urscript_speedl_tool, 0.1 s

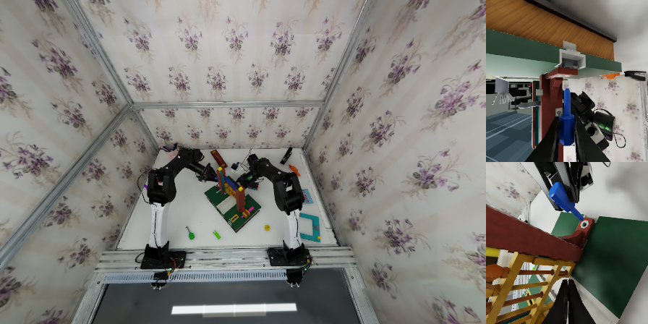R -49 777 468, -79 56 -24, 21 61 76, 0. L -153 753 509, 83 49 -26, 31 -3 95, 16. Camera 883, 0 76 65, 100 0 0

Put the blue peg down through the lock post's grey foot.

speedl(in_tool([0.000, 0.000, 0.000, 0.00, 0.00, 0.00]), a=5) # right
rq_move(255) # right
speedl(in_tool([0.025, -0.002, 0.015, 0.00, 0.00, 0.00]), a=5) # left
rq_move(255) # left
